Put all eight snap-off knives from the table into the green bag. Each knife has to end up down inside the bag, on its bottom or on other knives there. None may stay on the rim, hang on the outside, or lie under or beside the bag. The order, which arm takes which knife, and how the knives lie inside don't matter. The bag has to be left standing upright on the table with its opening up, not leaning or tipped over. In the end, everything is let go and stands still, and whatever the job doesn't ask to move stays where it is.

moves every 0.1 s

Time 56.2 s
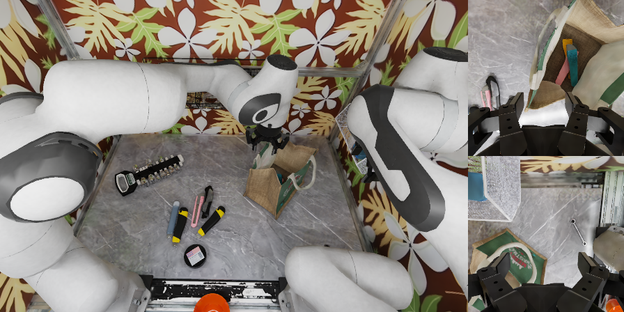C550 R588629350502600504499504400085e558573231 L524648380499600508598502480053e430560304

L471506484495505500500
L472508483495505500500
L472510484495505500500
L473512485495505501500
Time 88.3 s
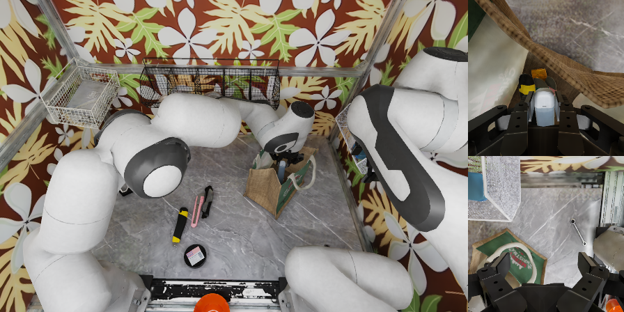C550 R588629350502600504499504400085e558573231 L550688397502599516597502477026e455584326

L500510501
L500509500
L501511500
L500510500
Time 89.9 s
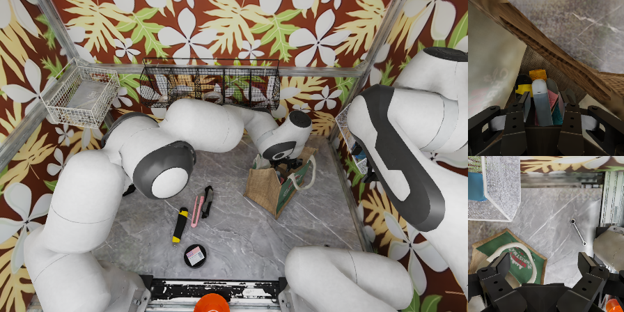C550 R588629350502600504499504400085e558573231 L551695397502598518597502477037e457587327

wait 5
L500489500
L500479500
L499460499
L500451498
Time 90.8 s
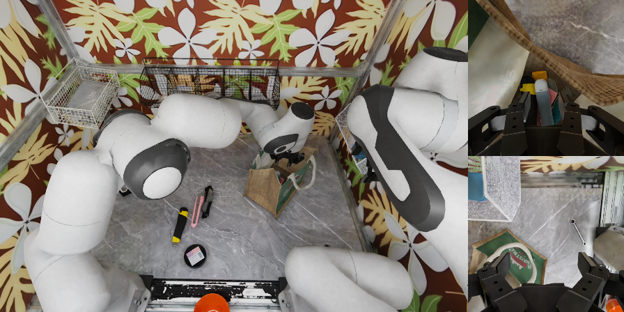C550 R588629350502600504499504400085e558573231 L551684397502598519597502477037e455583324

L500451498
L500457499
L500457499
L499448499
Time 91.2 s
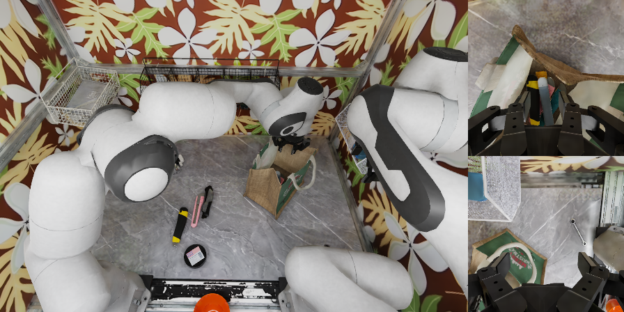C550 R588629350502600504499504400085e558573231 L551663397502598519597502477037e451577320

L495443496498500501500
L492445495
L483460492496500501500
L475471489495499500500
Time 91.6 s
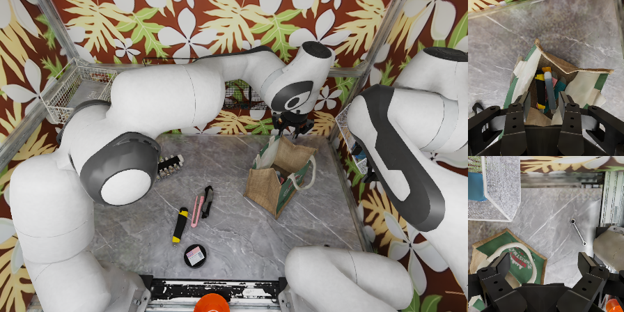C550 R588629350502600504499504400085e558573231 L545642395501599516598502478037e446572316

L469488487495499500500
L469497485495499501500
L470506484495499501512
L470508486495499500512
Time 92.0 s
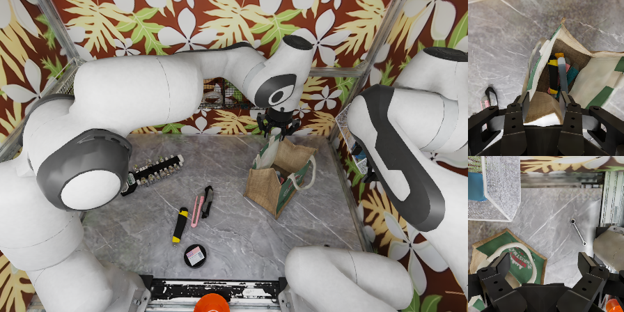C550 R588629350502600504499504400085e558573231 L532641389499600509598502480043e438565310

L469510486495499500510
L470512486495500500500
L473513486495499500500
L472514487495499500500
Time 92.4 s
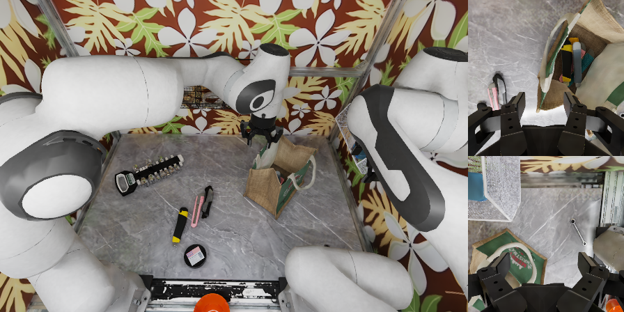C550 R588629350502600504499504400085e558573231 L519646384498600502598502482049e431561305

L472514488495499500500
L473515487495499500500
L473516487494499500500
L473516487494499500500
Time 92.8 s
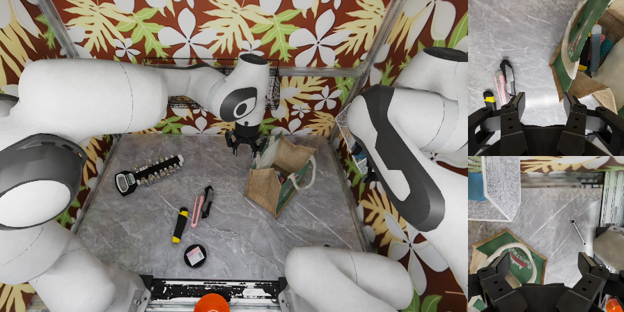C550 R588629350502600504499504400085e558573231 L507653378497600494599502484049e426558301

L473516489495499500500
L474516488495499500500
L475517487494498500500
L475517488494498500500
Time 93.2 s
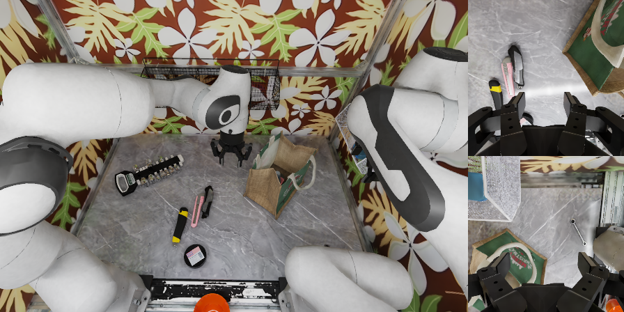C550 R588629350502600504499504400085e558573231 L496660374496599486599502487049e422557298

L474518489495499500500
L475518488495499499500
L475518488495499499500
L475518489494499500500
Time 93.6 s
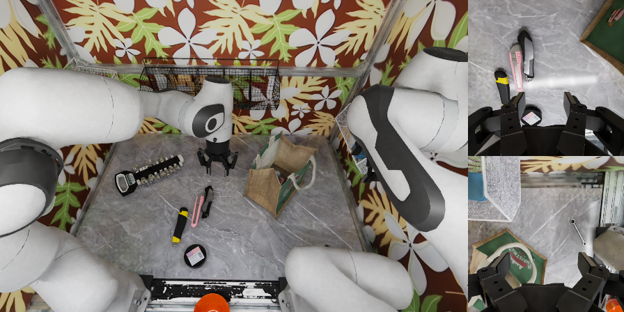C550 R588629350502600504499504400085e558573231 L484668369496598478599501489049e420556296

L476518489495499500500
L476519489495499500500
L475519489495498499500
L476519489495498499500
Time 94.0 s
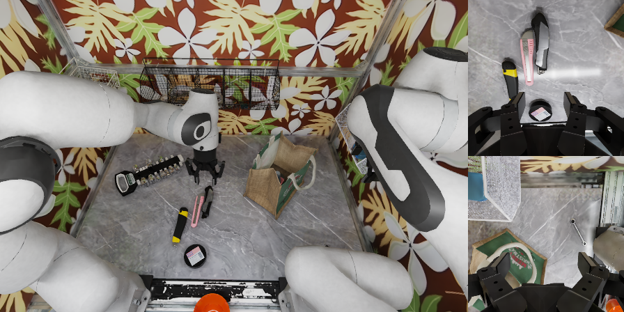C550 R588629350502600504499504400085e558573231 L473676364497595470600501492049e418556296

L477520490496499499500
L477520489496500500500
L477520489496499500500
L477521490496499499500
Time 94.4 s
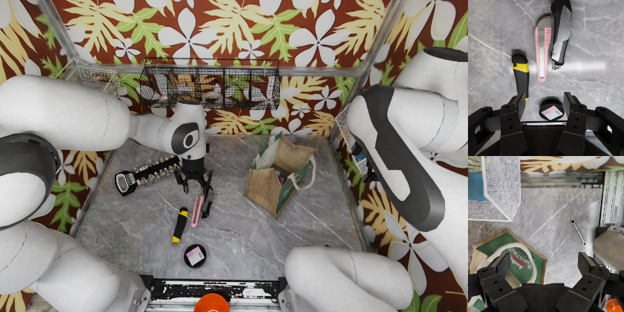C550 R588629350502600504499504400085e558573231 L463684359497593465600501494049e417556296

L478522491496499499500
L478523491496499500500
L488513496
L492509497
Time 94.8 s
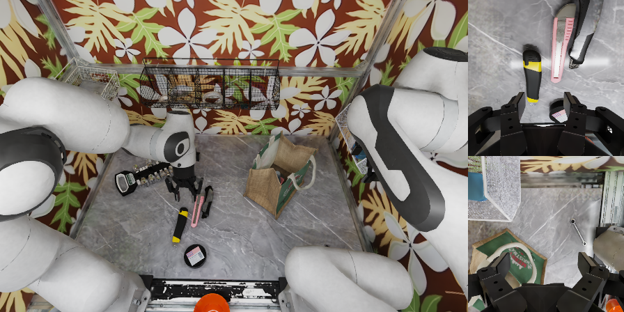C550 R588629350502600504499504400085e558573231 L455692356497592461600501495049e417556299

L492509497499500499500
L489512495
L490511497
L495508498
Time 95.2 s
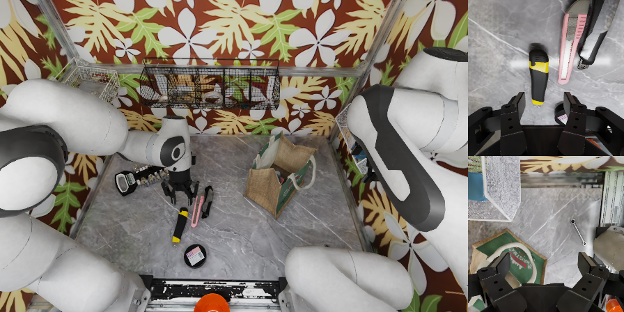C550 R588629350502600504499504400085e558573231 L451696354498592460600500495049e417557300

L495508498
L496506500
L496506500
L497505499
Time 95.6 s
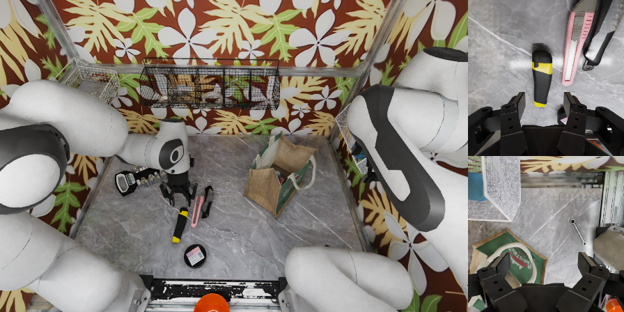C550 R588629350502600504499504400085e558573231 L449698354498592460600500496049e417557301

L496506499
L497507500
L497507500
L497507500
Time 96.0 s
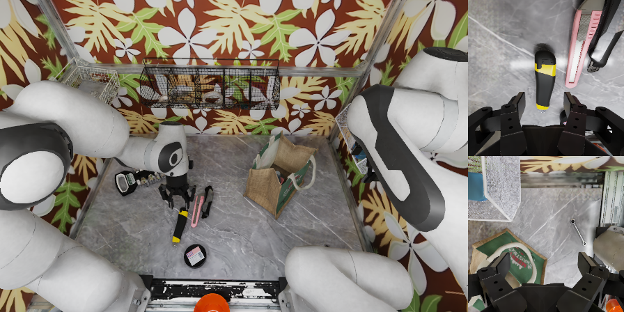C550 R588629350502600504499504400085e558573231 L448701353498592460600500496049e417557302

L498505500
L500502501
hold
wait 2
L501509501
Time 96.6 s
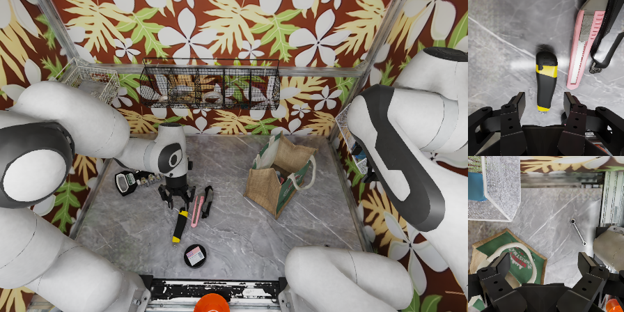C550 R588629350502600504499504400085e558573231 L447702353498592460600500495049e418558303

L501517501
L500520500499501500500
L501516501
L501511502
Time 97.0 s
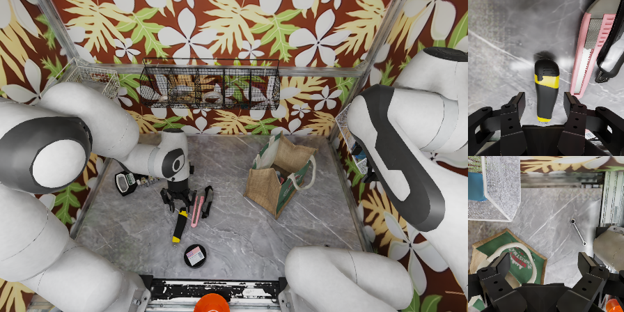C550 R588629350502600504499504400085e558573231 L447709353497591459600500494049e420560309

L501511501
L500511499
L501511500
L501506500
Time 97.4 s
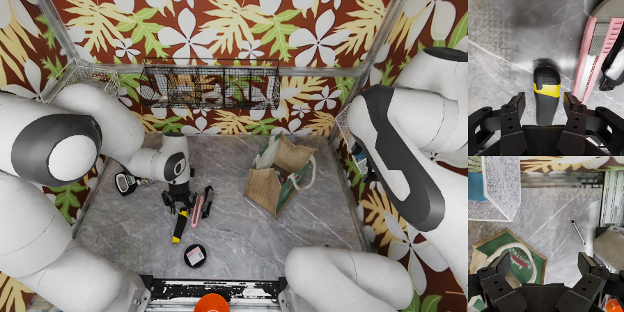C550 R588629350502600504499504400085e558573231 L447714353497591459600500494049e422561313

L501505500
L501505501
L500507500
L500508500
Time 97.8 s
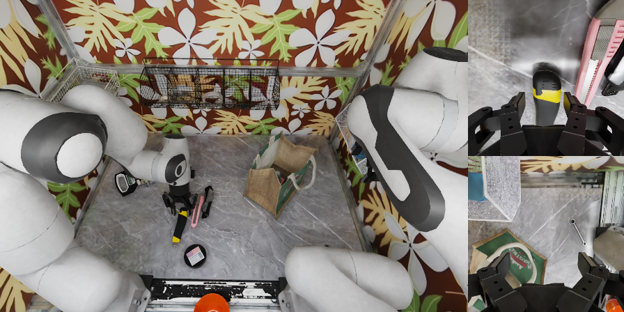C550 R588629350502600504499504400085e558573231 L447716353497591459600500494049e423562315

L501507500
L501507501
L501504501
hold
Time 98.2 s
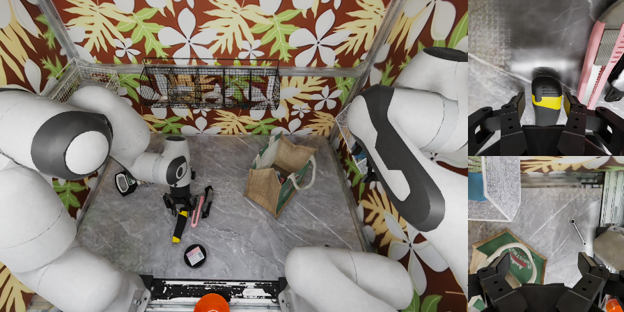C550 R588629350502600504499504400085e558573231 L447718353497591459600500494049e424563317

hold
hold
hold
L500499499500500500460
L500499499500500500460
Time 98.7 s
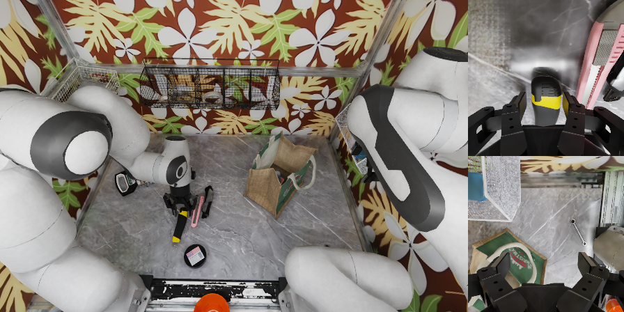C550 R588629350502600504499504400085e558573231 L448718353498591459600500494041e424563317

L500500499500500500460
L500500500500500500463
L500500500500500500464
L500500500500500500464
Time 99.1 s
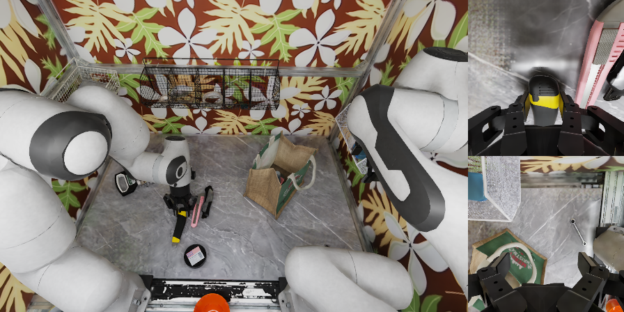C550 R588629350502600504499504400085e558573231 L447718353498591459600500494036e423563316

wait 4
L500490500
L501480500
L507463503
L513455506502500501490
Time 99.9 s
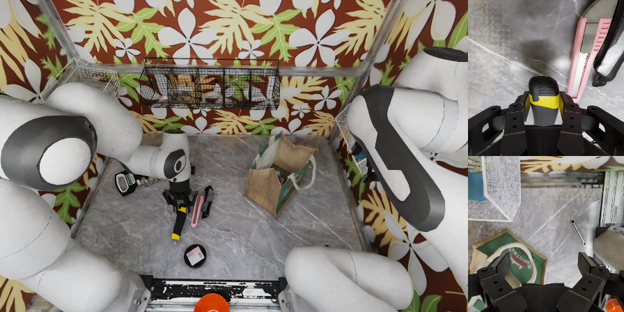C550 R588629350502600504499504400085e558573231 L450708354498592460600500494036e421560309

L524453509503501501490
L530455510504502501490
L534459513505501500490
L534461515506501500490
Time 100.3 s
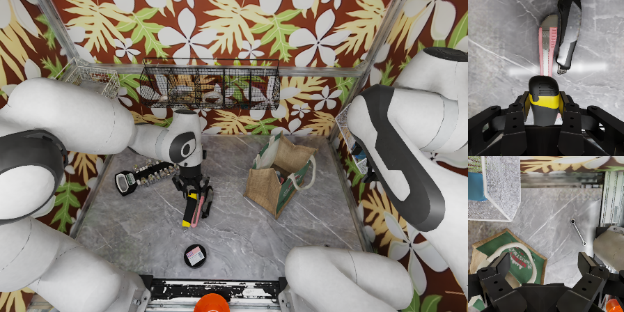C550 R588629350502600504499504400085e558573231 L463689359498594467600500493036e418556298

L535463514506501501490
L537463514506501501490
L539464515507502500490
L538464516507502500490
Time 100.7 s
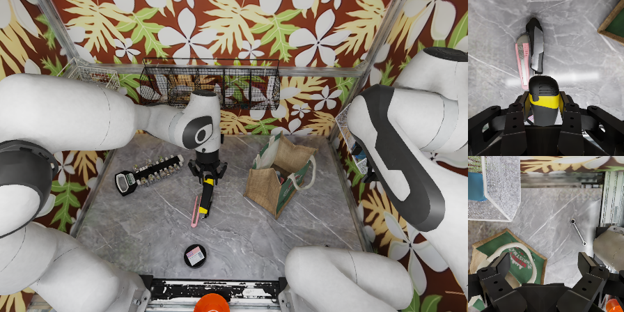C550 R588629350502600504499504400085e558573231 L479673366498597477600500490036e418556295

L538466516507501501490
L540467517507501501490
L541469517507501501490
L541469517507501500490
